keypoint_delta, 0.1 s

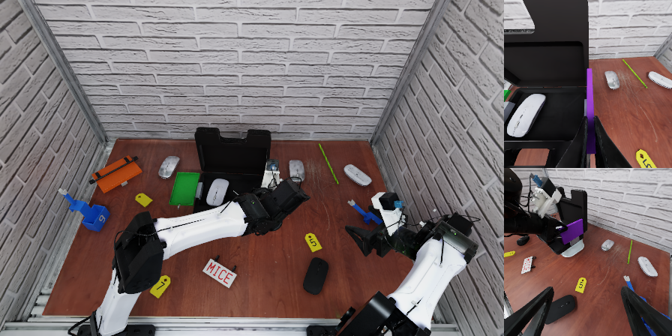R 291 637 354, -56 41 72, 79 1 61, 92. L 62 691 489, 5 51 86, 100 1 -6, 9. Camera 881, 1 77 63, 100 -2 0

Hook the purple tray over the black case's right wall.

R500500500496500497503500503 L500506500492499501511500500
